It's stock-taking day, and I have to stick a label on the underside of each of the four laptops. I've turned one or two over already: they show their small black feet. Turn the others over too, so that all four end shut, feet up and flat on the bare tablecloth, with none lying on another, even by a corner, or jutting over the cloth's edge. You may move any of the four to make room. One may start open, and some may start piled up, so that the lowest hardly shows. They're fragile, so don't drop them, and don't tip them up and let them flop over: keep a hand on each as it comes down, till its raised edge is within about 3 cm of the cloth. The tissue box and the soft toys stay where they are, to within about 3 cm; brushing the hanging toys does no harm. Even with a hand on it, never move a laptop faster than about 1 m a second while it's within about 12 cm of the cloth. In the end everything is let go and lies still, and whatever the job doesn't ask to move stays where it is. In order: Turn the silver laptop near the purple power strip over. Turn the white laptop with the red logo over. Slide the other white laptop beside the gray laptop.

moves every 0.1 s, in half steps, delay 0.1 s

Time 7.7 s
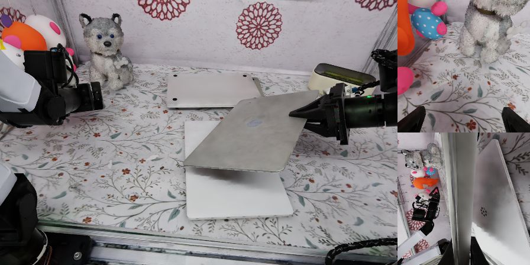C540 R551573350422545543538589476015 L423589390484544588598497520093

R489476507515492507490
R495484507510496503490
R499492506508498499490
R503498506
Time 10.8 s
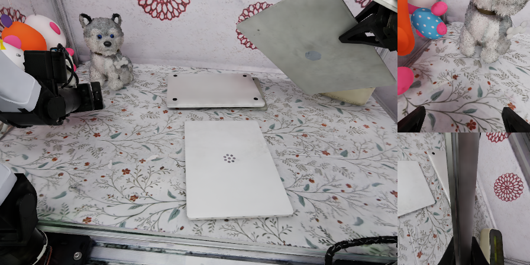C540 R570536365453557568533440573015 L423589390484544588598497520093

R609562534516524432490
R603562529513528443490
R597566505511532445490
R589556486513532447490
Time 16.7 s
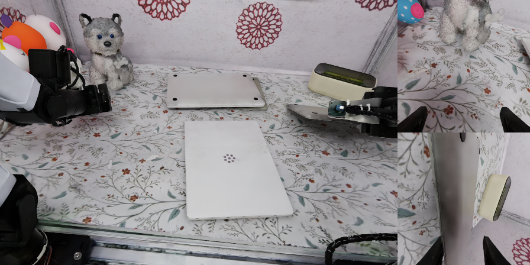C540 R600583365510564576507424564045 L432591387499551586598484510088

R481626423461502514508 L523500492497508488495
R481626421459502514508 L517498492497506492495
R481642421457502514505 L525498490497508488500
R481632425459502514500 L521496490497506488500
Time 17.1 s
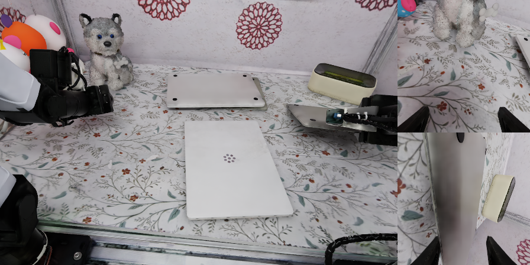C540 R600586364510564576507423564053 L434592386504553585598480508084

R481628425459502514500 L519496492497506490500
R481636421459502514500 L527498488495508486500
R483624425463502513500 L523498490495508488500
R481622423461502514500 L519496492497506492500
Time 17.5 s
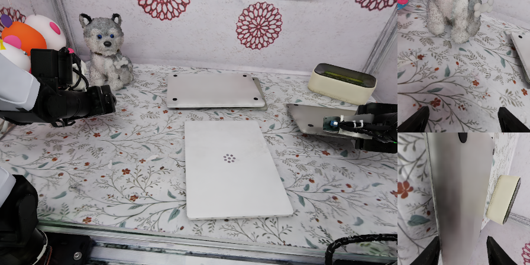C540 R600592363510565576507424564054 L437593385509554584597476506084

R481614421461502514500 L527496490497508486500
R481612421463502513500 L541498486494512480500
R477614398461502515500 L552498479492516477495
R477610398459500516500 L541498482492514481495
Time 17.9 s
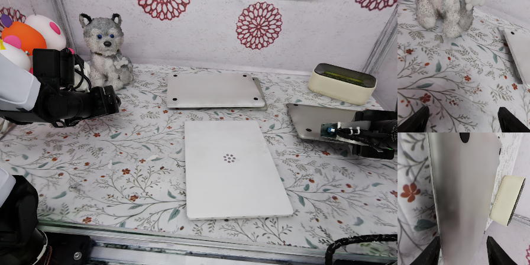C540 R600595362510564576507423564054 L441593384515555582595470502083

R473602380459500516500 L540500480490514479500
R470606386455500516500 L529500485493510485500
R465634379443500519500 L521498490495506488500
R466650385436500522500 L512494495499504494500
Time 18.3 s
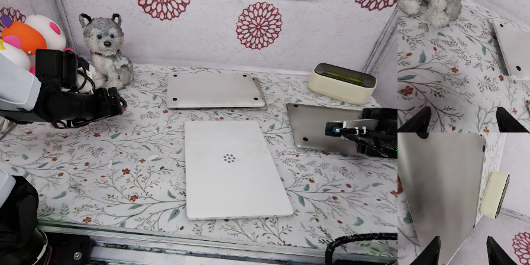C540 R601589362512555582505417555054 L446594382524557578593463499079

R466654387434500524500 L508492497
R466656387434500524500 L506492497
R466654387434500524500 L506492497
R468644390438500522500 L504494498
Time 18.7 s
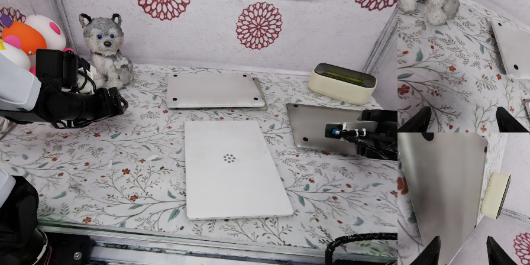C540 R601592360511558581506418557054 L447594381526557578592461498079

R473616404445502519500 L504498498
R475586400457502516500 L517502490495506492500
R476562394465502513500 L533504483491510485500
R479536395475500510500 L544504478488514479495
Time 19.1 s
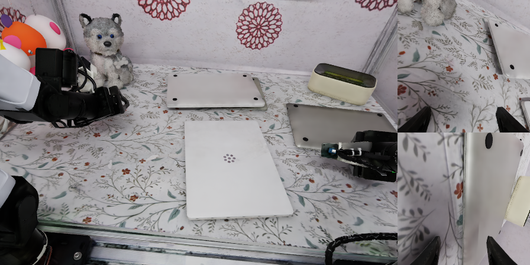C540 R598602351508568573509427567054 L448593381528557577591459496079

R479524401475500508500 L550506475486516475495
R481504427476498506500 L552506473484516475495
R483494443476496506500 L552504471484518473500
R486486453476496506500 L551502469484518473500
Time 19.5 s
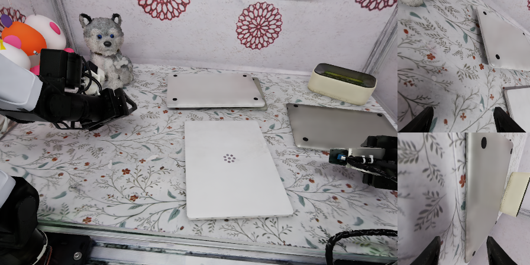C540 R598597344510564576510423564054 L455594377541558571586449493073

R491470465480498504500 L551500469484518473500
R476470474476504518500 L551500469482518476495
R462480479469512533500 L551500467482518476495
R446496483462518548489 L549500468480518476495
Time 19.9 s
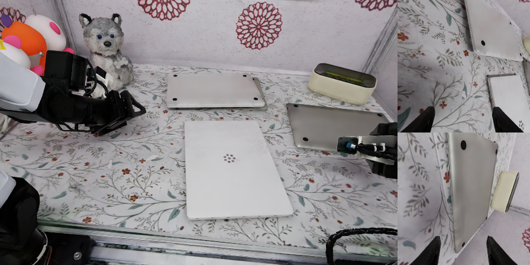C540 R598587345509563577511422562054 L463594373554557562578438490069

R440506481461524554489 L549498468482518474500
R442516479459530554488 L549498468480518474500
R444516479456534552494 L549500466480518476500
R446518479456536548490 L547502464478518476495
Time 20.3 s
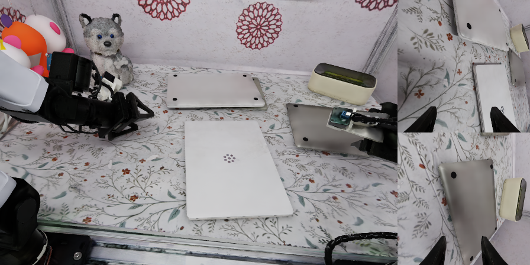C540 R588583348497571571532434568039 L470593368565555552569428489066

R446518479456538544493 L547502462476518476495
R448524477455538540490 L545504460474520476495
R450524476455540538493 L545504460474520478500
R452528474455542534490 L542504458474520478500
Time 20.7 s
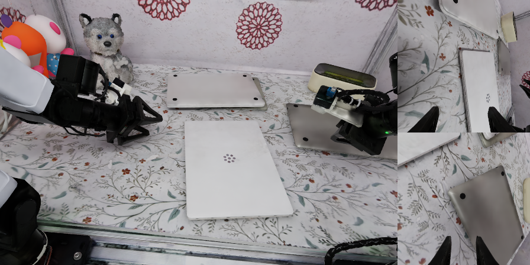C540 R578584351488578561554453570027 L477593362576551541559420492060

R450530474454542530493 L542502458476520478500
R447534471454542526490 L540500456476520478495
R449538470454544524493 L540500456476520478495
R453542468456544520492 L536500457478520480495
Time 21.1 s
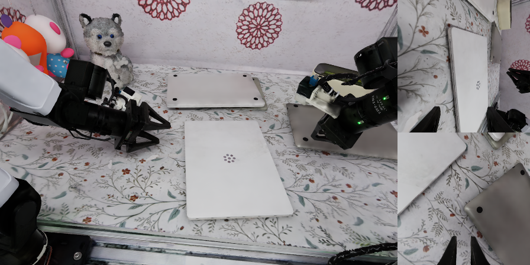C540 R568587352483584551570474566014 L483593356584548527550414496056

R463542469457542516495 L533502461480520482500
R473534470463536509500 L525502468485516485500
R482528474470530505493 L522500474487514487500
R486524473476524502494 L516498478491512489500
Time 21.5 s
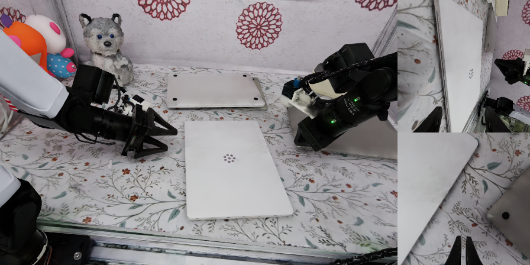C540 R560593352481589542582491556003 L488593350589543516543410501053

R490522475478520500500 L514500481491510491500
R494520476480516498500 L511502483493508493500
R496518478482514496500 L511504485493508493500
R496514478484512495500 L509504487493506495500
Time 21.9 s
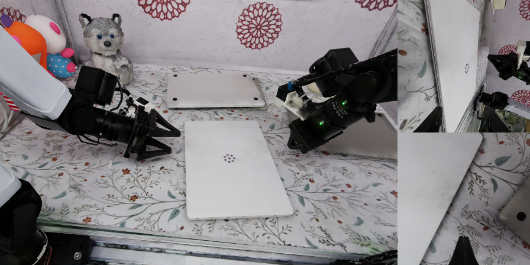C540 R557596351481590539587498550000 L490592348591540511540408502053

R496514480484512495500 L509504487493506495500
R498514480484510495500 L509504487493506495500
R502510480485508493500 L505504490496506496500
R506508477485504493500 L503506494496504496500
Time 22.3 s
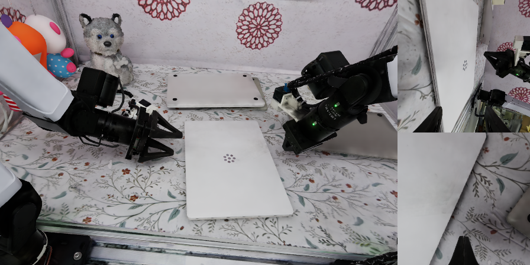C540 R554598351480591537589501546000 L491592346592538508538408503053

R510504477487502491500 L502506496
R510504477487502491500 L502506496
R512504477487502491500 L502506496
R512504477487502491500 L500504496
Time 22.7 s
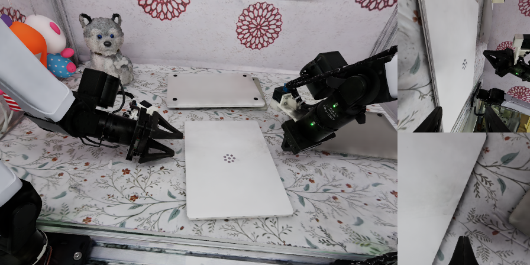C540 R554597352480591537590502544000 L491592346592537507537407504053

R512508475487500491500
R512512473485500491500
R512514473487500493500
R510510479490500495500
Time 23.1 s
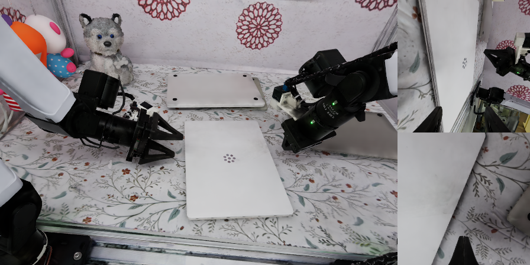C540 R554597351482592536590501544000 L491593346593537506537407504053

R507506485494500497500
R503504492
R502502496
hold
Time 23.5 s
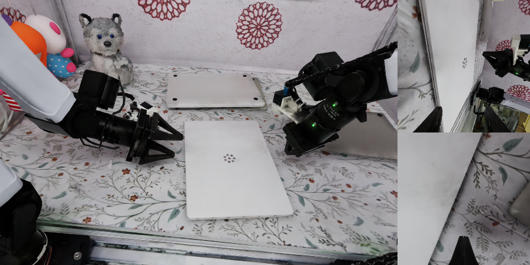C540 R555598349484593532590500544000 L491593345593537506537407504053

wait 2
R494514503 L505512510506500499500
R493530507 L510524519512500497500
R491542507 L514536519510500497500
R492550503 L513534515508498497500
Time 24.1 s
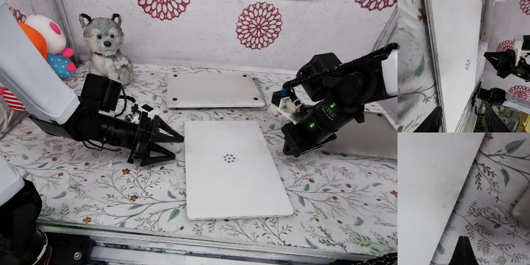C540 R555600349484593532590500545000 L492596346593537505537407504053

R486538501 L517522515508498499500
R478526504 L520514516506496499500
R476518504 L526510516504494502500
R478516502 L527506516502494502500
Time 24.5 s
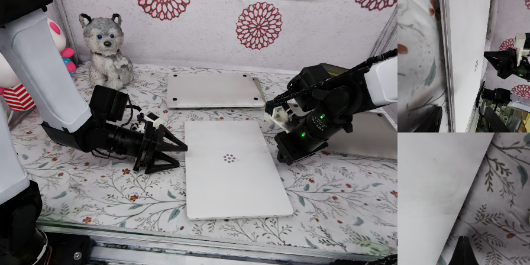C540 R552605349484594531589500545000 L494601346593536503536407503053

R488516501 L526504516500492504500
R494516501 L522506516498492504500
R498514500 L520500516498492504500
R498514500 L522496516498494502500
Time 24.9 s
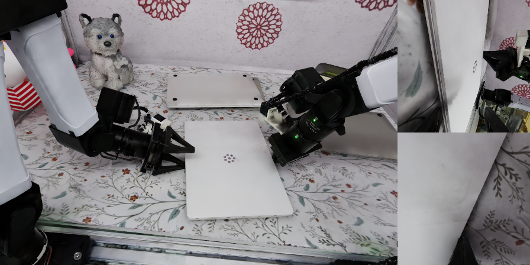C540 R550606349484593532589500545000 L498601345593536503536407503052

R498512498 L526476520506496497500
R500512498 L534454521511500491500
R498510496 L544444522513502491500
R496510496 L550434526515500491500
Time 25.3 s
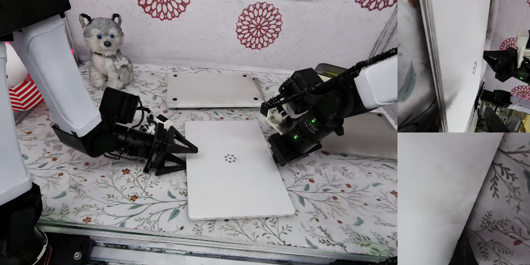C540 R550606350486593533590498543000 L500601345593536502536407505052

R493508495496496504500 L555422529517500488500
R491506495497496506500 L559412533521498486500
R490504495497496506500 L561408535523500484485
R490502495499496506500 L565408534524502482484
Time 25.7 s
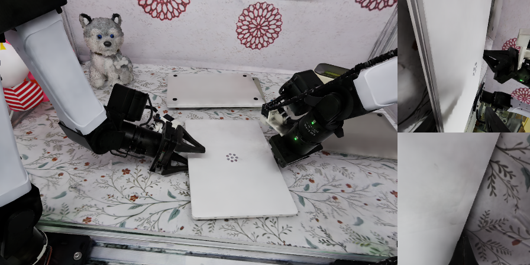C540 R551607350487593534590497542000 L504600344592540501539408507050

R488502495497496506500 L555410533524502482474
R488502495497494506500 L545412532524502482482
R493496495497494506500 L535414533523500486469
R499488494497494506500 L531420533521498490478
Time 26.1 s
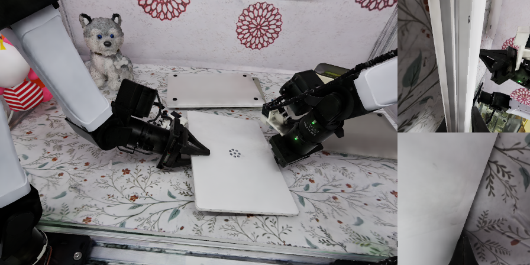C540 R552607350487593534591497542000 L508597344592540500539408506020

R516464495497494506500 L527434530514496499483
R532440495498494504500 L518460524505492510485
R530440495 L516466527507492507485
R550436502506506495500 L514450525505492510485
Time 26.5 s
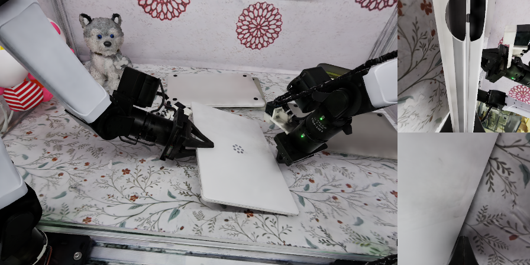C540 R553604349482593532590502544000 L510592344592540499540408503015

R566446496505512491500 L512436521503492510490
R570454494505514491500 L510432521503492510490
R564462494505514490500 L510424523508494501490
R553474491503510490500 L510422521509496493490
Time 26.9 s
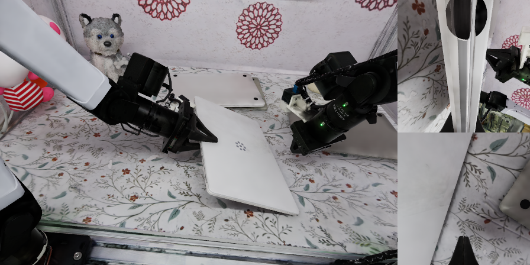C540 R559597350482592536592502540000 L511588344589546499546411505015

R549484490501510490500 L512416525513496489490
R547486490503510490500 L514412527515496485490
R541488488501510490500 L517406529517496482490
R537490489501508490500 L519404528518498480490
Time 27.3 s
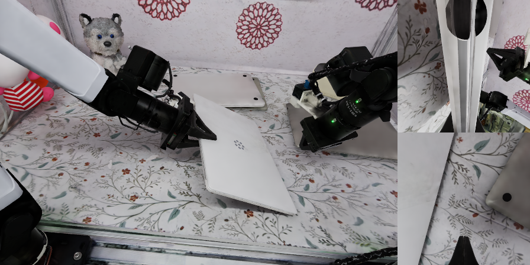C540 R563594349484591538593501536000 L511586344587549499549413506015

R535490491501508490500 L521400530520498478490
R535490491501508490500 L523396532522498478490
R535490491501508490500 L525392532524498476490
R537492491501508490500 L525388534526500474490
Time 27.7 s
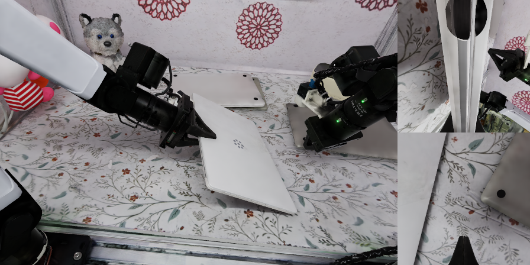C540 R565593349485591539594501534000 L510585343587550499550414507015

R533494491501508490500 L525390534528500473490
R529494491499506490500 L527392534528500473490
R525494492499504490500 L527394534528500473490
R524494494499504490500 L527394534528500473490
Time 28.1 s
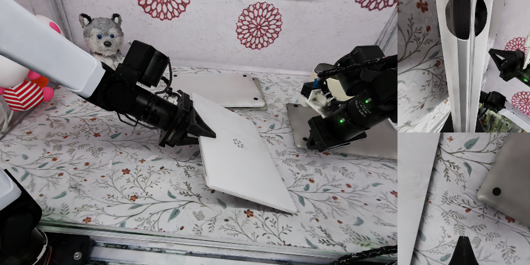C540 R567593349485591540594501533000 L510585343586551499551414508015

R524494494501504490500 L527394534530500473490
R524494494501506490500 L527394534530500473490
R522494496501504490500 L527398532530502473490
R516496497499504492500 L527408528530504473490
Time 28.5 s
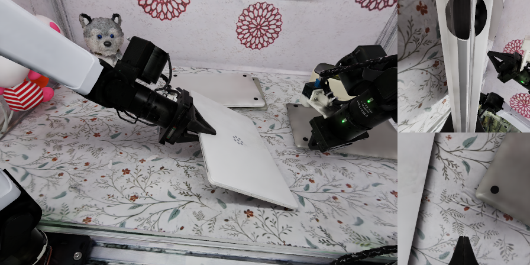C540 R568593348487591540595499533000 L510582345587550501550414509015

R510500499 L522428522526506478490
R504498502 L515456513519506482490
R500498504 L511476507513506487490
R498496504 L508484503509506491490
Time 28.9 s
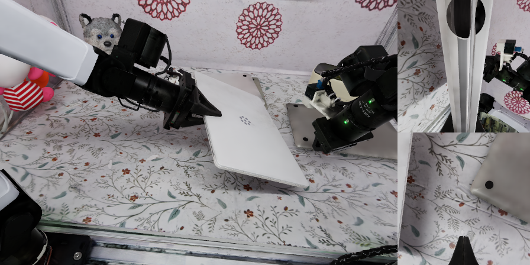C540 R570593347490591539595497531000 L513573348590544505544410502015

R498496504 L508488501507504493490
R498496504 L506494501506504495490
R498496504 L502498502
R498496504 L502502502
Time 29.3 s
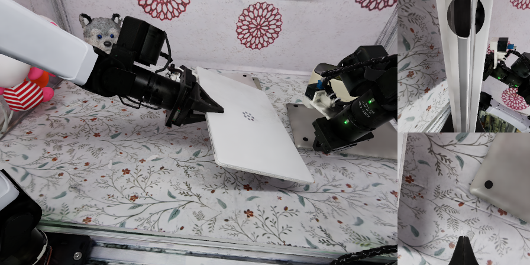C540 R570593347491591539595496531000 L514571348592540504540408499015

R498496504 L500506502
R498496504 L498508502
R498498504 L498508502
L498508502
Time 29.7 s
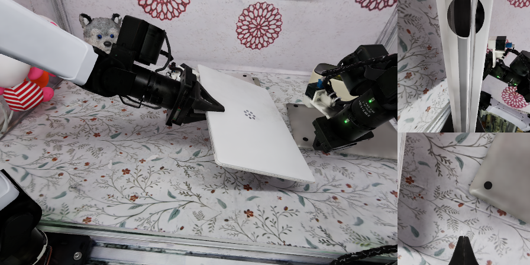C540 R570592348491591540595496531000 L514571348592539504539408497015

L500508502
L500506502
L500504500
hold
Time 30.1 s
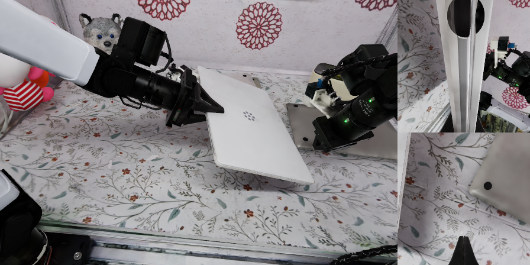C540 R570592348491591540595496531000 L514572348592540504540408497015

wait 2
R502498504502498500500 L499486508511496513490
R504494504506496499500 L499470516522492524490
R503494506506494499500 L492450525531490535490
R499492508508492499500 L478432528538488541490
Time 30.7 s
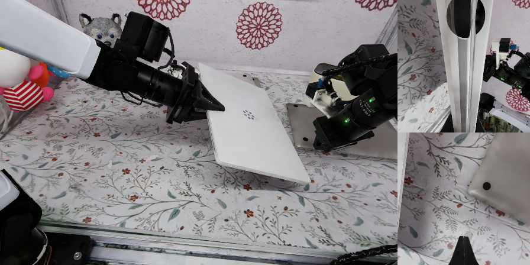C540 R570592348491591540595496531000 L514570350589545506545411494015

R495494509508490499500 L464428521540490545490
R491494509508490497500 L451436514538490549490
R489496509508490497500 L440448507535490555490
R487496509508490497500 L430456502533488557490
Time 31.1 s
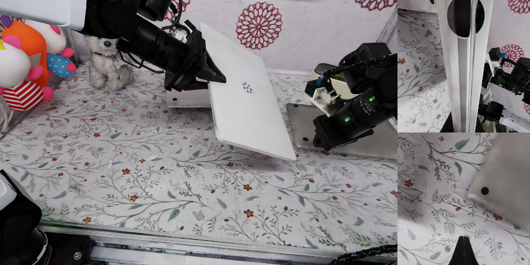C540 R570592350491590543594494534000 L513556355581555519559422478015

R485498509510488497500 L419460495531490559490
R483500510508488497500 L409458492532490561490
R483502510508490495500 L401456489530490562490
R485504507506490495500 L395458489530492564490
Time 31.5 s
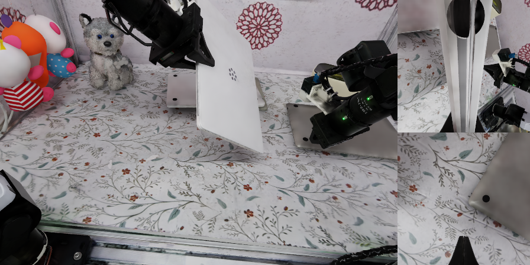C540 R568591352489588546592492538000 L506548356566569529575442469015

R485506507505490493500 L386466486528492566490
R485506509506490495500 L380474485524492568490
R485506509508490495500 L374484483520492570490
R485504509508490495500 L368490482519492573490
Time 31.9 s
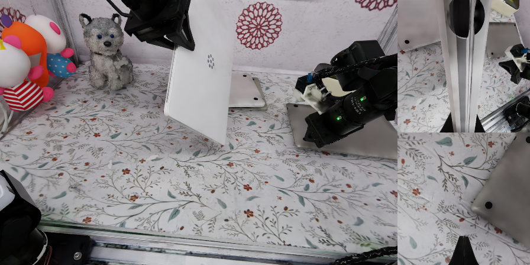C540 R566591353489587548590489542000 L496541355549578538585465461015

R485504509507490493500 L366500484517494575490
R485508507505490493500 L362506488515492577490
R485508507505492493500 L365512490513494579490
R485506509507492493500 L365516492511494581490
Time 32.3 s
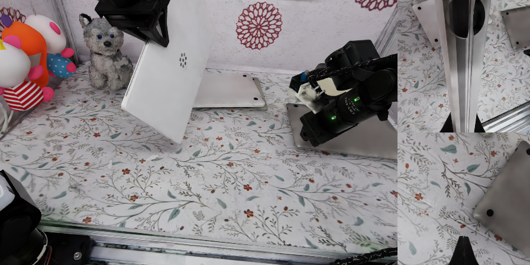C540 R564590355488586550588485545000 L484539353530585542590490457015

R483504510507492493500 L369524498509494583490
R485504509507492493500 L370530502508492586490
R485506509507492493500 L370536504508492588490
R485504511508492495500 L370542506506492590490
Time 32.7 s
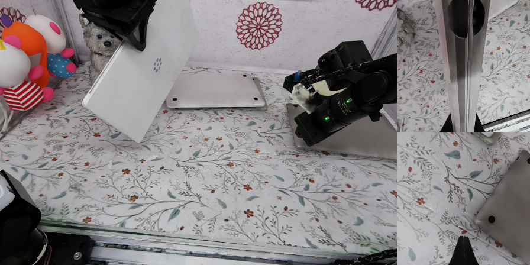C540 R562591357489584553586482548000 L474540353511588545588513453015

R485504511508490495500 L361542500504492594490
R485504511507490493500 L355540495501492598490
R485504509507490493500 L344526490501490600490
R485502509505492493500 L342514486501490598490
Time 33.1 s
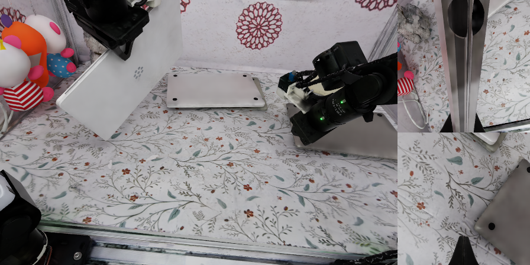C540 R560591359489583555584478550000 L466545354493588547581533451015

R487502507506494495500 L350504485502490590490
R489500507506496495500 L362506484503490584490
R491498507506496497500 L376508483503490578490
R491498507506496497500 L386508482505490574490
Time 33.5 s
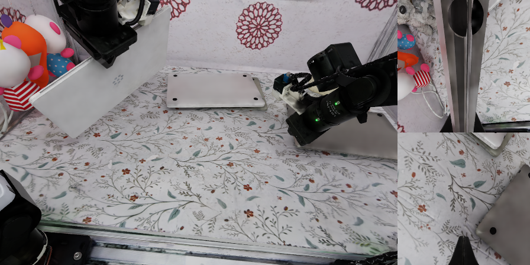C540 R558591359489582556582476552000 L458550355477585547572547449015

R493498507504496498500 L392502485506490570490
R492500505 L396494487508490566490
R492500505 L396490487510492565490
R490498505 L396488487508492566490
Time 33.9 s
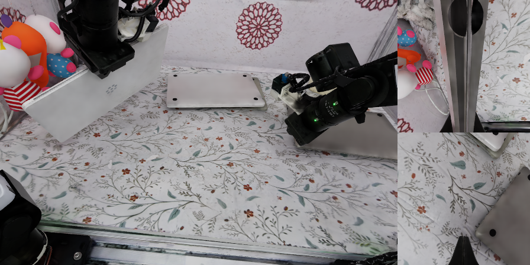C540 R558592360489582556581475553000 L455554355471584545568552448015

R490496505506496499500 L394488485508490566490
R490494505506496499500 L396484483508490566490
R492496505506496499500 L398480483508490564490
R494498503 L402474481507490562490
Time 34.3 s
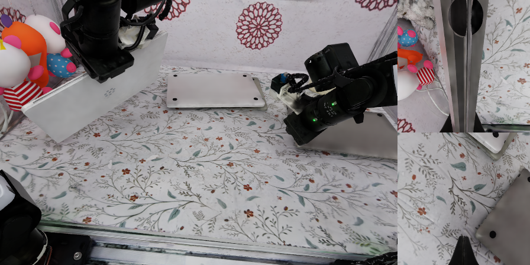C540 R557591361489582557581474553000 L454557355468583546565554447015

R496498500 L404472480507490560490
L404470480507490560490
L404472480507490558490
R502504496 L406470482507490558490
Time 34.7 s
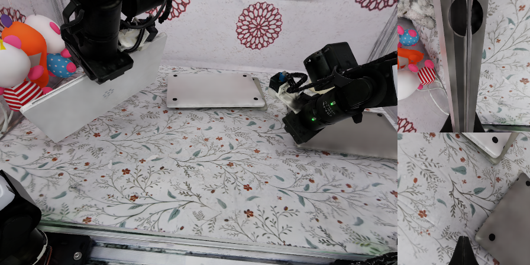C540 R557591361488581558580473554000 L453558355466582546564556448015

R502504496 L414466484507490554490
R502504496 L423464489506492550490
R502504496 L433464492508494543490
R502502496 L441468495508496539490
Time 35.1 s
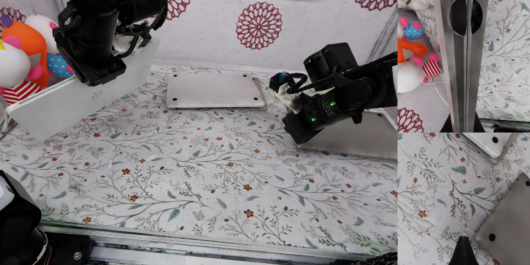C540 R557591361488581558580473554000 L448557353459579545561561449015

L449470496507498536490
L458474500507498532490
L466476501506500526490
L474480504506500520490
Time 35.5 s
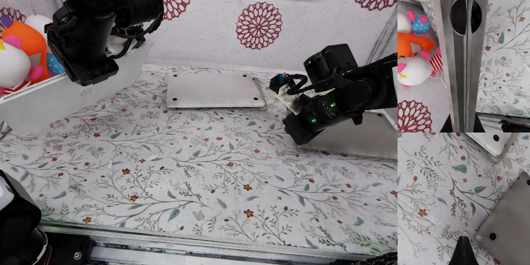C540 R557591361488581558580473554000 L444556352452575545556566450015

L482484506505500516490
L489488507505500510490
L493492507505500508490
L496496504
